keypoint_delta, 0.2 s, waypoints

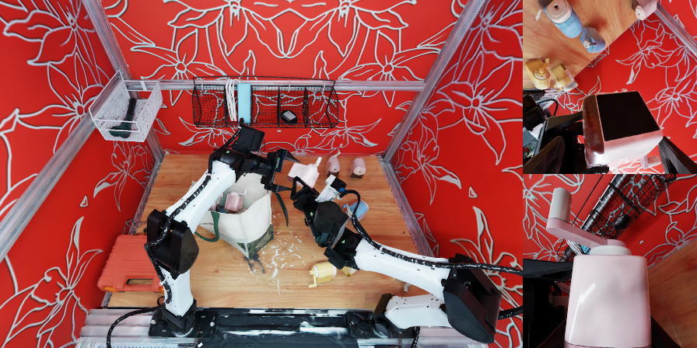R 130 592 472, -22 1 98, 64 76 13, 55. L 101 576 496, 89 46 9, 24 -60 76, 85. Camera 880, 0 76 65, 100 0 0

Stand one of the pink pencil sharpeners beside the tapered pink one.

R499497498521524504469463495 L472487494499499505497505498
